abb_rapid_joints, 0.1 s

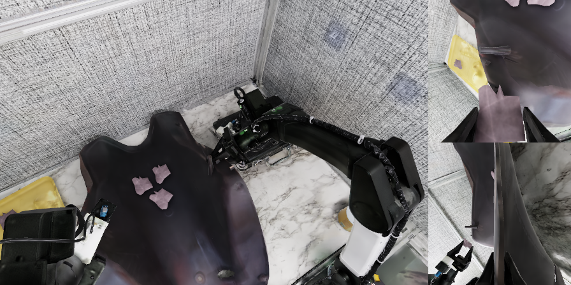R joints 2 111 84 -43 -61 47, 414 -148 179, 16 87 -47, -47 -35 -81, 11. L joints -27 90 98 -76 -18 32, 326 198 274, 46 13 -88, -72 -54 -45, 50. Camera 152 -2 752, 46 -27 -85, -51 -86 -1
T_ROB_R: MoveAbsJ [2.0,110.8,84.5,-42.7,-60.7,47.3], vmax, fine, tool0;
T_ROB_R: g_MoveTo 10.9;
T_ROB_L: MoveAbsJ [-26.6,89.7,98.0,-75.8,-18.2,32.3], vmax, fine, tool0;
T_ROB_L: g_MoveTo 50.4;

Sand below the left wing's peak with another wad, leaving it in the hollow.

T_ROB_R: g_MoveTo 1.2;
T_ROB_L: MoveAbsJ [-28.2,90.4,91.8,-71.4,-14.1,33.9], vmax, fine, tool0;
T_ROB_L: g_MoveTo 10.2;
